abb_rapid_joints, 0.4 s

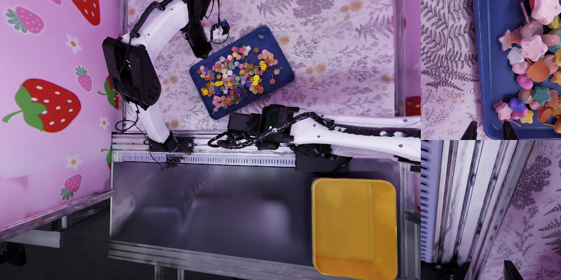R joints 81 85 62 -69 -2 -27, 39 -69 109, -3 -2 -100, 96 29 -3, 29. L joints -23 120 97 -67 0 42, 367 148 70, -1 0 -100, -91 -42 1, 24. Camera 5 6 701, 2 17 -98, 1 -98 -17
T_ROB_R: MoveAbsJ [80.8,84.6,62.1,-69.0,-1.6,-27.2], vmax, fine, tool0;
T_ROB_R: g_MoveTo 28.7;
T_ROB_L: MoveAbsJ [-22.6,119.7,96.7,-67.0,0.5,42.4], vmax, fine, tool0;
T_ROB_L: g_MoveTo 23.5;

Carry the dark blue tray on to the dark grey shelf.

T_ROB_R: MoveAbsJ [66.6,84.5,60.4,-66.4,-0.2,-48.3], vmax, fine, tool0;
T_ROB_R: g_MoveTo 27.7;
T_ROB_L: g_MoveTo 24.2;
